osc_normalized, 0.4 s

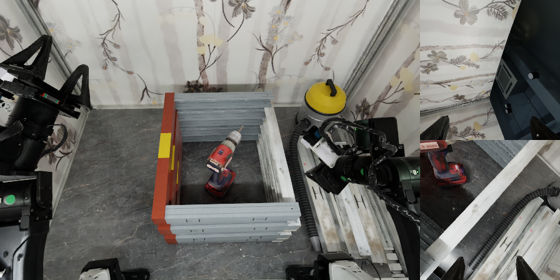R 225 -257 303, 50 25 -83, 65 -74 17, 53. L 287 263 603, 87 -33 37, -33 19 93, 84. Camera -81 20 876, 57 -1 -82, -2 -100 -1

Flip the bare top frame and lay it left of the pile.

[-0.201, 0.638, 0.060, 0.030, 0.066, 0.638, -0.56, -0.006, 0.000, 0.000, 0.006, -0.011, -0.005, -0.78]
